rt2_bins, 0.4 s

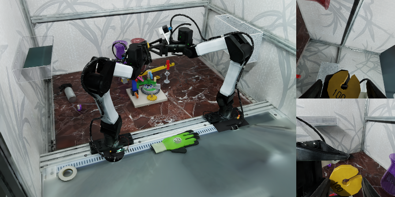R 330 -4 309, 34 94 0, 94 -34 -1, 47. L 328 20 306, 82 -57 6, 10 24 97, 66. Camera -805 397 861, 76 -26 -60, -32 -95 0

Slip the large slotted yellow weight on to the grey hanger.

0 128 128 128 128 128 128 250 129 127 129 129 128 127 188
